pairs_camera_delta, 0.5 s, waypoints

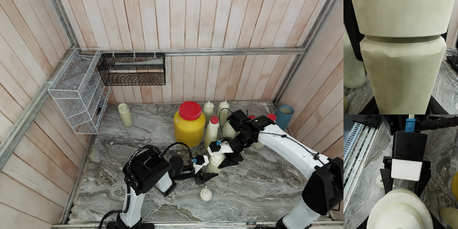R 191 190 790, -58 66 49, -27 -71 65, 57. L 185 239 844, 99 -11 9, 14 75 -65, 57. Camera 911, -3 -66 -75

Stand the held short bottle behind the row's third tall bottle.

R: position x=-2 y=-3 z=-3 rotation rx=+0.0 ry=-0.7 rz=+0.6 grip=-41 | L: position x=-1 y=+6 z=+6 rotation rx=-1.8 ry=-1.1 rz=+1.0 grip=+32
